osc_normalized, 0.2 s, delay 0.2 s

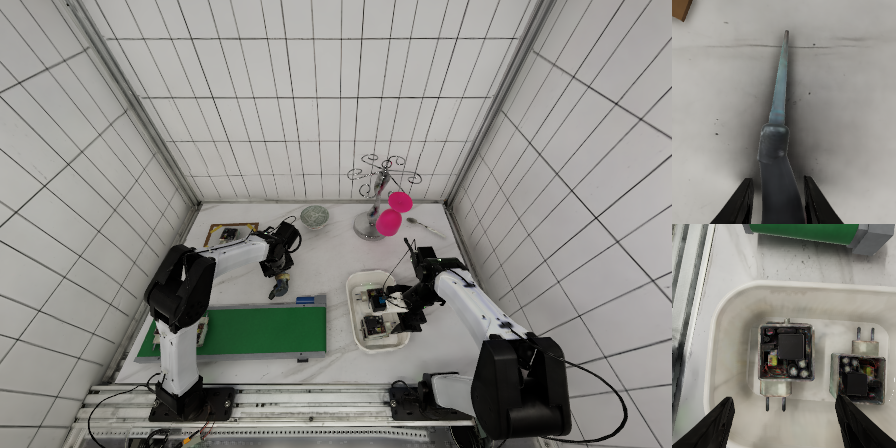R 193 -218 102, -9 47 -88, 99 17 -1, 78. L 397 147 20, 28 16 -95, 47 -88 -1, 34. Camera -54 -65 800, 65 0 -76, 0 -100 0

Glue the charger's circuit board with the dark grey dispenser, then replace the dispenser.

[0.000, 0.000, 0.000, 0.000, 0.000, 0.000, -0.66, -0.003, 0.001, -0.001, 0.005, 0.002, 0.000, 0.58]
